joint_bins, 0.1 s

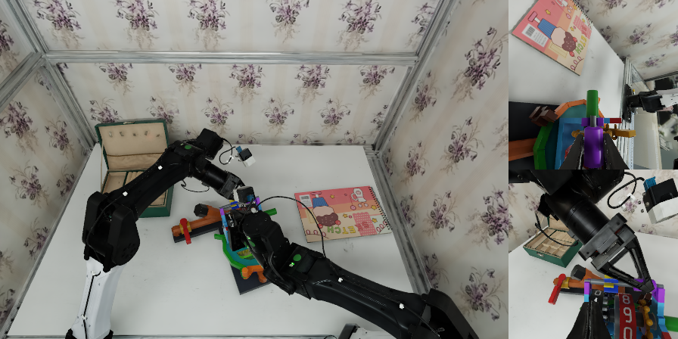R joints 51 73 46 3 19 17, 287 -23 222, 80 48 -36, 47 -87 -14, 0. L joints -29 130 120 -59 57 11, 370 -59 177, -23 -83 -51, -67 -25 70, 17. Camera -113 -62 867, 65 -1 -76, 0 -100 2

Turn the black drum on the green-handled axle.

127 131 132 124 127 128 0 128 128 128 128 128 128 0
